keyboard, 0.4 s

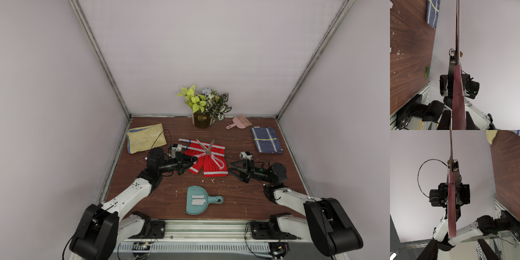R 172 683 327, -97 -3 24, -8 98 -21, 37. L 1 667 356, 95 14 29, 9 -98 18, 9. Camera 895, 0 78 63, 100 0 0

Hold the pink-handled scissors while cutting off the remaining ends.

L> x9
